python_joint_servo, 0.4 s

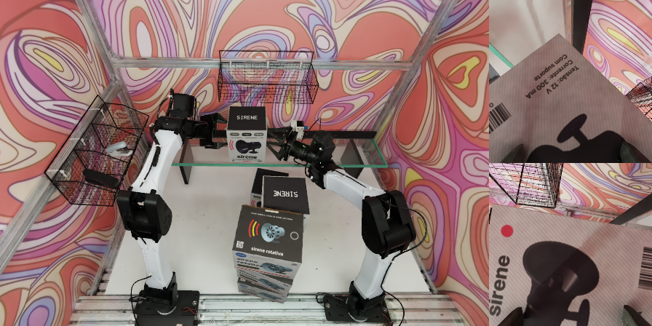R joints 20 107 77 36 -44 85, 461 -17 316, 45 89 6, 18 -2 -98, 72. L joints -8 110 119 -51 40 -97, 475 138 322, 48 -71 -52, 74 1 67, 68. Camera -155 54 881, 66 2 -75, 3 -100 0
right.servo_j([0.343, 1.864, 1.337, 0.629, -0.766, 1.475])
right.gripper.move(0.072)
left.servo_j([-0.135, 1.926, 2.073, -0.896, 0.706, -1.693])
left.gripper.move(0.068)

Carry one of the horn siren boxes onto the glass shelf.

right.servo_j([0.493, 2.224, 1.728, 0.604, -0.949, 1.479])
right.gripper.move(0.071)
left.servo_j([-0.080, 1.974, 2.052, -0.887, 0.850, -1.563])
left.gripper.move(0.069)
